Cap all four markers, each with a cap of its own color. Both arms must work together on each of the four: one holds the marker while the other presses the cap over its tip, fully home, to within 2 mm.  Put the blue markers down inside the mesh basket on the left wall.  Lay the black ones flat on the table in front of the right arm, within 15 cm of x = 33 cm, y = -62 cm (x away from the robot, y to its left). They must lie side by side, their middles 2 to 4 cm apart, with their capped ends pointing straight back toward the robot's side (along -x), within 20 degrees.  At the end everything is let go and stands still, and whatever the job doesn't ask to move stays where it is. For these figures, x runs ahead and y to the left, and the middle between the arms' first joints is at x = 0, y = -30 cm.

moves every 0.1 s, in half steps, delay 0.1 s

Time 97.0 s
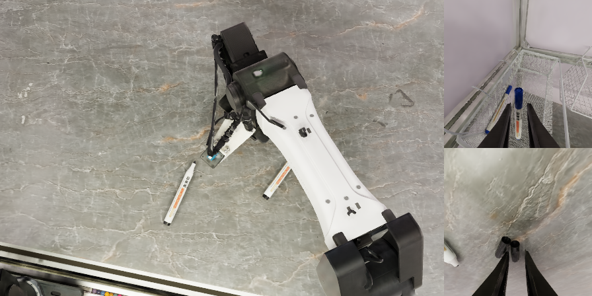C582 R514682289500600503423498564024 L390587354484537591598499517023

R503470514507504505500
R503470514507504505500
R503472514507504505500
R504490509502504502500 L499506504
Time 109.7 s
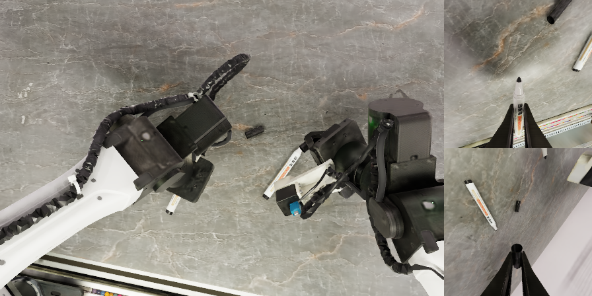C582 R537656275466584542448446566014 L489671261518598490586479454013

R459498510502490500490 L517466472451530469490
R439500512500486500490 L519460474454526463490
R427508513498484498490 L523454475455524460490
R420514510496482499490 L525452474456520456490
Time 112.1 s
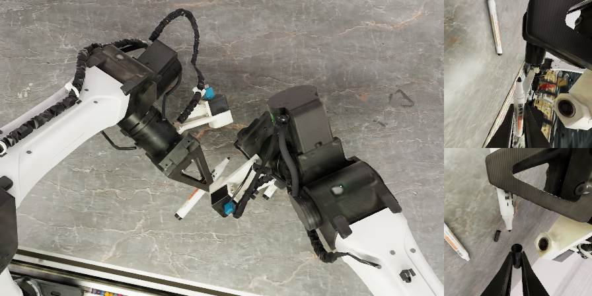C582 R511656277459584536437445555014 L497658257569541440532409474013

L510482500494498493490
L506488501497498495490
L504492501
hold
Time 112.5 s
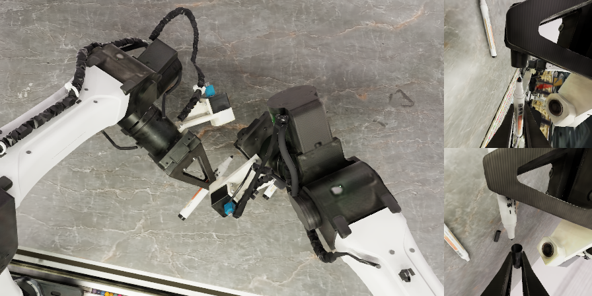C582 R511656276459584536437445555014 L499656257571537440528407477013

hold
hold
hold
R502500502 L493502504
R505500503 L487504509
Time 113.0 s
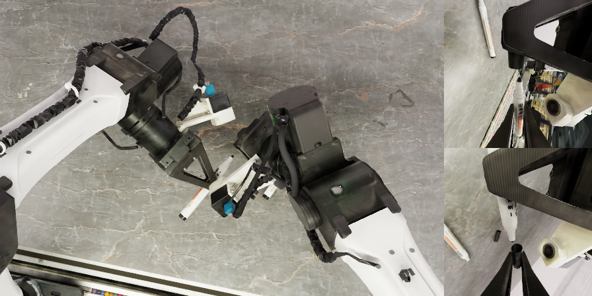C582 R511656276459584536437445555014 L499656257572536440528407478013

R502500502 L488504511
R500498500 L491506506
L491506506
L491506506
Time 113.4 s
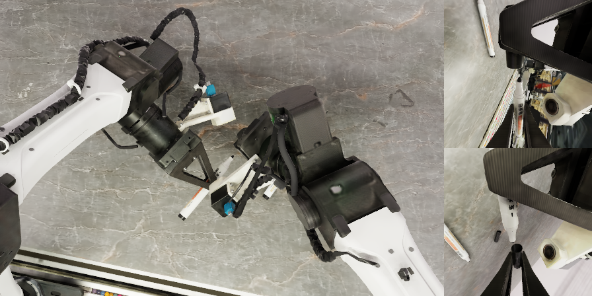C582 R511657276459584536437446556014 L499655257571536439528407478013

L491506506
L491506508
R497498495 L493506506
R494498491 L495506503
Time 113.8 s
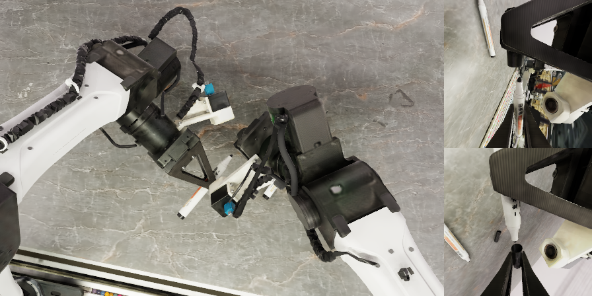C582 R511657276459584536437446556014 L498655257571535440528407478013

R491498487 L498504500
R489496486 L498504498
R489492486 L498504500
R487490484
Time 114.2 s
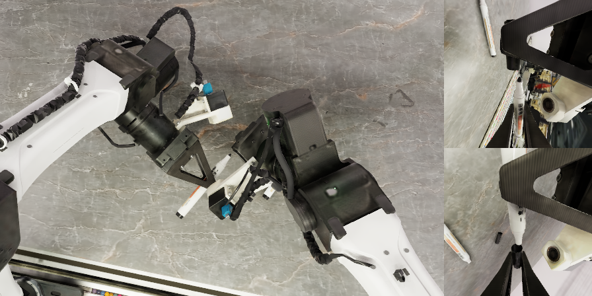C582 R510658275460585536436447556014 L498656257571535439528407478013

R487488484 L500504502
R489486486 L500504502
R489484486501496506490 L503502504
R489482486501496506490
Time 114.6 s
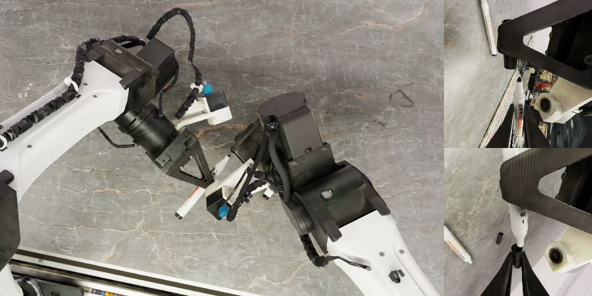C582 R510659275462585536436447556014 L497656257571536439529407478013

R489482486501496506490
R489480488501496506490
R489482488501496506490
R489488488
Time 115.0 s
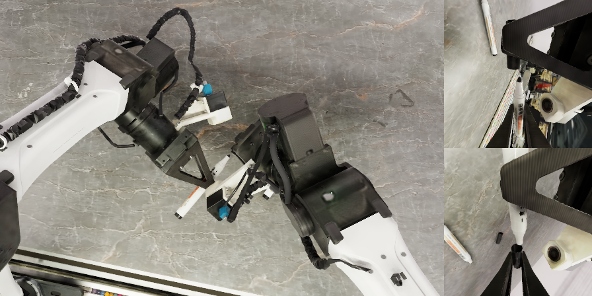C582 R510657275461584537437446556014 L497656257571537439529407477013

R494498489
R504498501 L497498496
R510498508 L497498496
R510498508 L497498496
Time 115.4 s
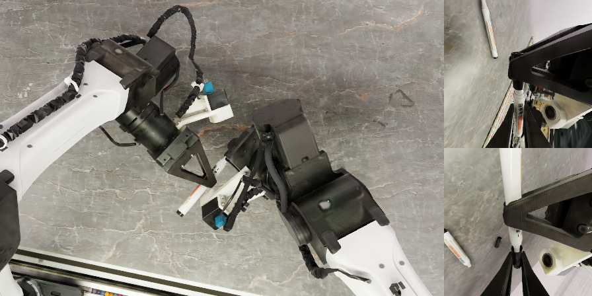C582 R507657272458584535436445554014 L498656258571537440528407476013

R507498507 L497498496
R505498505 L497498496
R505498505 L499498496
R505498505
R505498505
R505498505
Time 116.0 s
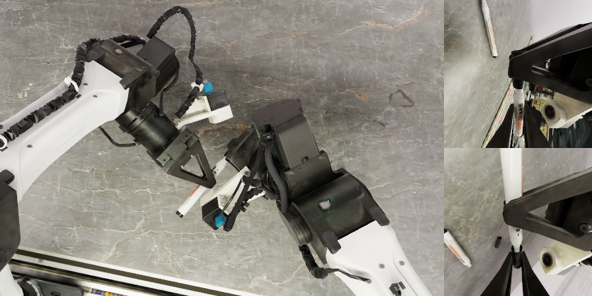C582 R507657272458584535436445554014 L498656258571537440528407477013

R503498505
R503498505
R503498504
R503498504
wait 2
R498500498 L500500500
R494500493 L500502500
R489500486
R484500481
R470504461494494501490 L504498509505500495490
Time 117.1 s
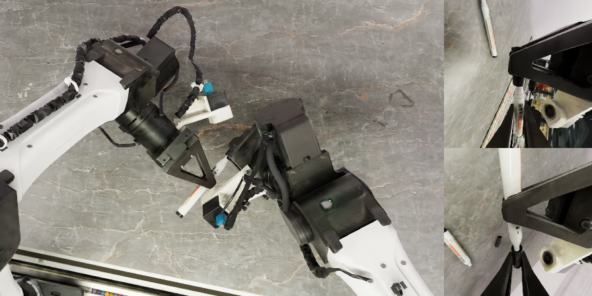C582 R507657273458584536437445555014 L498656258571536440528407477013

R455508442489488504490 L510496518508498490490
R446510425482482510490 L517490531515496483490
R436514407474474513490 L523486544521494475490
R434516395467470519490 L530478555526494468490
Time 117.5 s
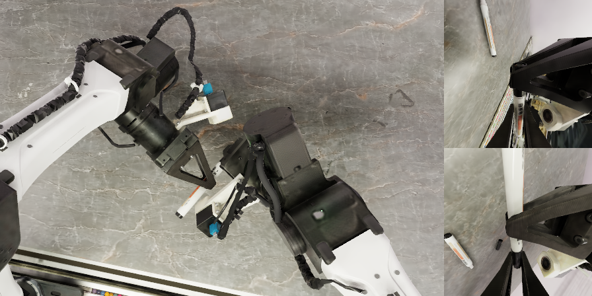C582 R505656270458584535436446554013 L498656257571536439528407478013

R421516375459464521490 L536472568533492461490
R424516379462464522490 L536472566531492461490
R425514383462464522490 L536472564533492463490
R438512409471472516490 L529480553527494470490
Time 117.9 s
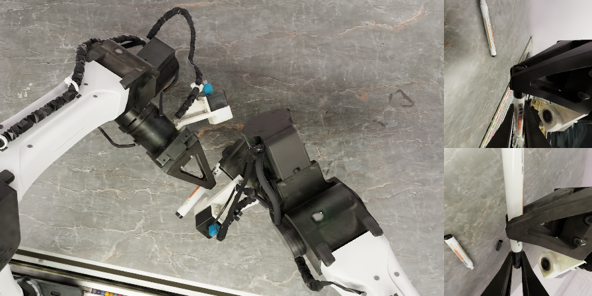C582 R505656269458584534436446554013 L498656257571536439528407478013

R453512432478480513490 L523486540520496478490
R463508450486486509490 L517492531515498483490
R472508465489490506490 L513496524512498487490
R481508475493494504490 L508498517509498492490
R480508473493494504490 L508498517509498492490
R486506482495496503490 L505500513507500494490
R492504489498500500490 L504502507505500497490
R495504495500502500490 L501502506504500499490
R498502500 L501504504
R501502504502504500490 L498504500502502502490
R504500507504506497490 L496506499500502502490
R504500509505506497490 L495506495499502504490
R507498513507508496490 L494508493499502506490
R504498511505506497490 L494508493499502506490
R504498511505506497490 L493508495499502506490
R504498511505506497490 L493508495
R504498511505506497490 L493508495
R504498511505506497490 L495508495
R504498511506506499490 L493506495
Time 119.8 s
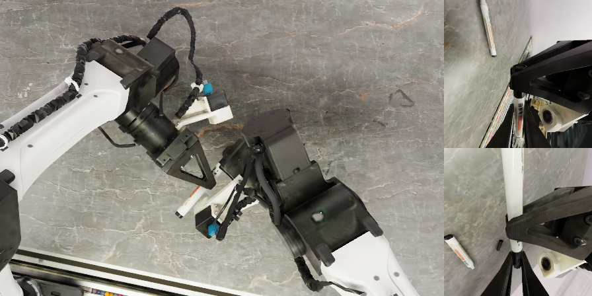C582 R505656269459584535436446555013 L498656257571536439528407478013

R504498511506506499490 L493506495
R504498511506504499490 L493506495
R504498511506504499490 L495506495
R504496511506504499490 L495504495
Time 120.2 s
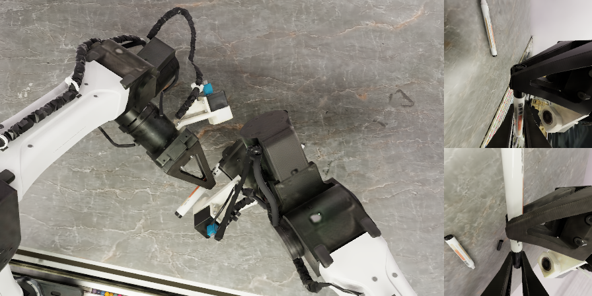C582 R505657269459584535436446555013 L498656257571536439528407477013

R504496511506502499490 L495504495
R504496511 L495502497
R504494511 L497502495
R504494511 L497502495
R498496502502500502490 L500500500498500500514
R493498493498496502490 L501498506500498498512
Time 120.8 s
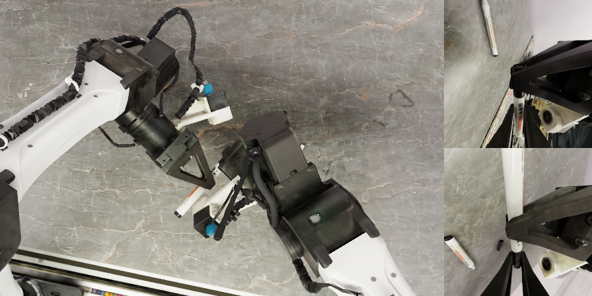C582 R505657269460584536437446555014 L497656257570537439529407477014

R493498493 L503498504500498498510
R481506475491488506490 L508496509502498491500
R472514463485484507490 L509492513506498489500
R471516459483482508490 L506488517505498487500
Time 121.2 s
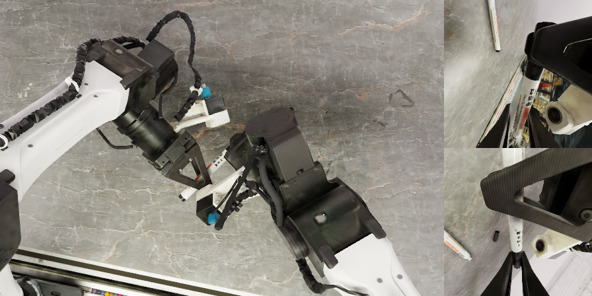C582 R508655274464582545439443555014 L496657256568539438533408479024

R496522450480490504490 L497484527507498486500
R521528443478496501490 L491478537507498484500
R548534437475504499490 L492478540509500486500
R565536440473512497490 L498476541512502487500
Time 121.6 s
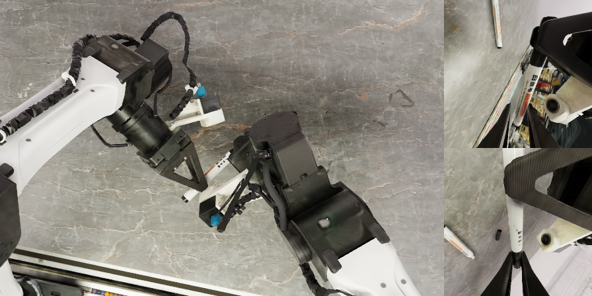C582 R512656272467583545440445558014 L493656258568539437535408481024

R570538441473514497490 L501478535512504489500
R567540439471514496490 L510482527513506491500
R567544437471514496490 L515488523513506495500
R565544438471514496490 L519492521514506497500
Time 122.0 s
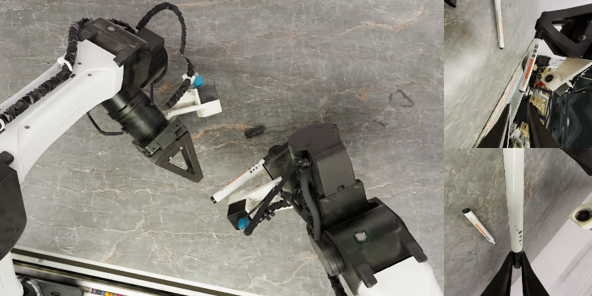C582 R527658269477586546448449569014 L492655260564541436537410479024

R567544437469514498490 L526494519514508499500
R567544437469514498490 L532498516513508503500
R565544438469514500490 L537500511513508505500
R562544436467514501490 L538500508514508507500
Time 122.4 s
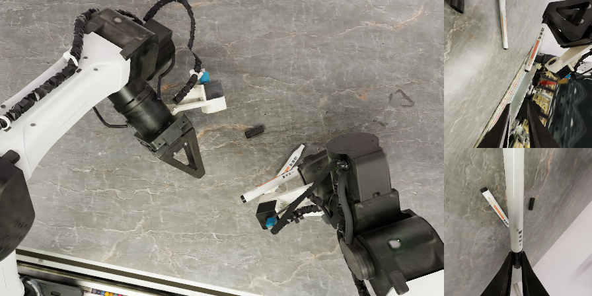C582 R540660266487588545456454577014 L493656262559547435541412474024

R562544436468514503490 L539500510514508507500
R560544437468514503490 L539500512514506507500
R560546435468512503490 L539502512514506507500
R556544435466512505490 L539504510514504507500
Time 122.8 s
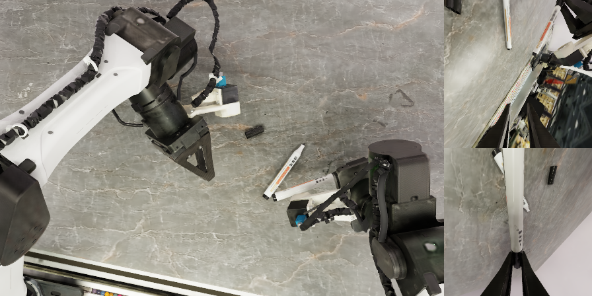C582 R554663263497591541467460586014 L496657261551555434548418468024

R554544436466512505490 L539502512514504507500
R554544436467510507490 L541502512516504507500
R552546434467510509490 L541502512517504505500
R550546435467508509490 L541502510517504505500
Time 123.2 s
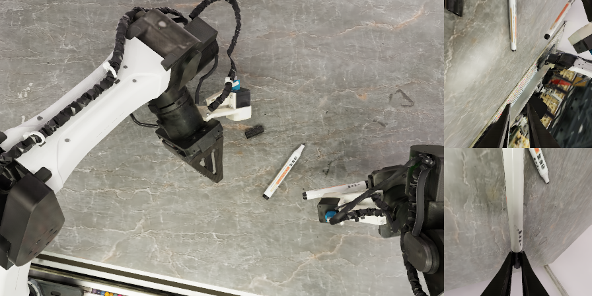C582 R569666259506594535480467592014 L500658261542563435554425463024

R542544438467506511490 L545504511520504508500
R537546441468506513490 L552506514522504510500
R510544447472532524490 L556508513525504511500
R483540457479560535490 L555508509525502513500
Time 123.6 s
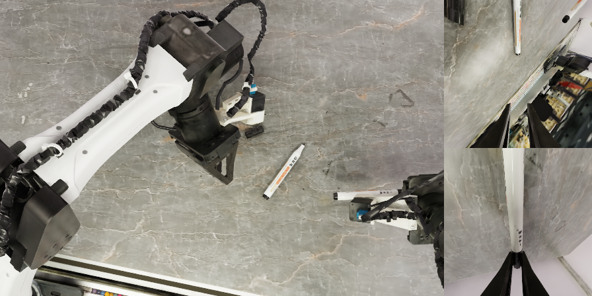C582 R583668255512595529493472596014 L504660260533572439560434455024

R464534463487596546490 L555508509527500513500
R458532466490622553490 L555508511527498513500
R458532466491640557490 L556508513529498510500
R458532466494650558490 L556510515530496508500
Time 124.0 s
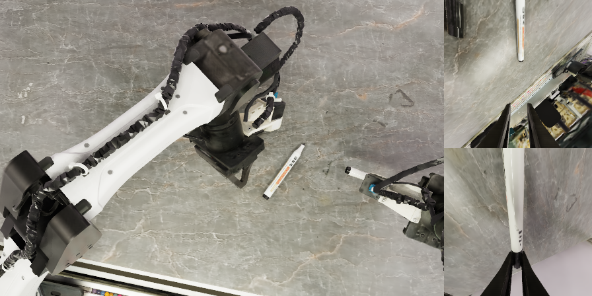C582 R585669255513595527549470582014 L510662259521583448567449446024

R459532468494654560490 L556510513532494508500
R459532468494658560490 L560508514534494505500
R457532468494646558490 L567508517535492501500
R457530470493636555490 L569508518536492499500
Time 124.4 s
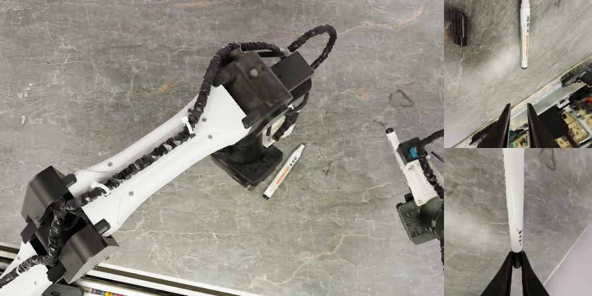C582 R585669254513596526593479530014 L513664258512590458571463441024

R456544466485592544490 L569510518538490496500
R456556464475554536490 L572508522540490494500
R455572458468522531490 L576508523539488490500
R454578454463506528490 L579506525540488488500
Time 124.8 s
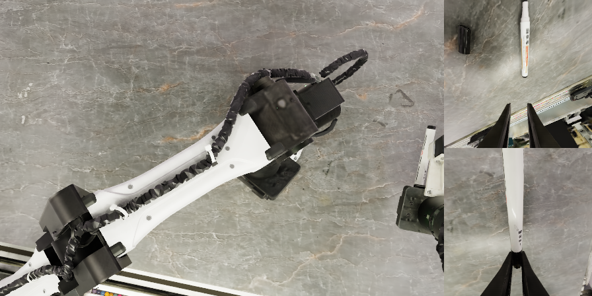C582 R585672253512597522598492482013 L518667258505596472575478438024

R455560460468498525490 L568502523530490486500
R455554460470496524490 L570500522531490483500
R455550460472494524490 L574500524533488481500
R455542462474492524490 L568496521527490480500
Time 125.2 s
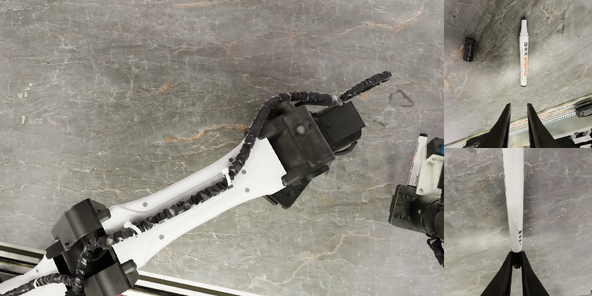C582 R585678251511599513597493478014 L522669258503599486578489439024

R455540462474492524490 L569502517524492479500
R455538462476492523490 L562504516523492481500
R456536464476492523490 L560506516521494481500
R455536462476492523490 L556510513517494482500
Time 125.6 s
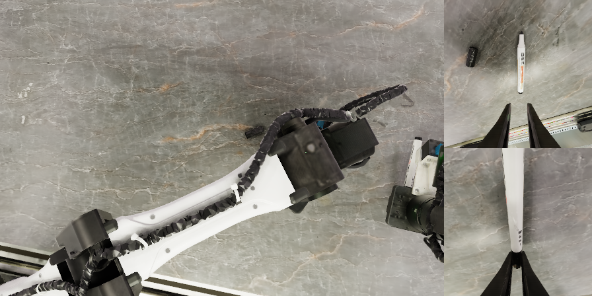C582 R585681250510599509597492478014 L525670258503600496581495441024

R455538462476492523490 L553514510513496483500
R455536462476492523490 L549516508511496483500
R455536462476494523490 L547516509509498486500
R455536462476494523490 L544516507507500484500
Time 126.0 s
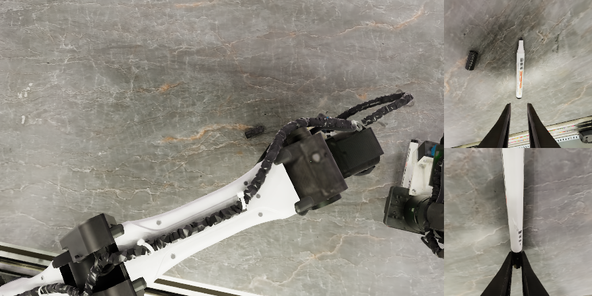C582 R585683249509599506597492479014 L527672259503600501582498443024

R456530464478494523490 L544510507507502484500
R456526466480492522490 L544502507505502483500
R457522468482492522490 L544498507505502483500
R457522468482492522490 L544498505505502483500
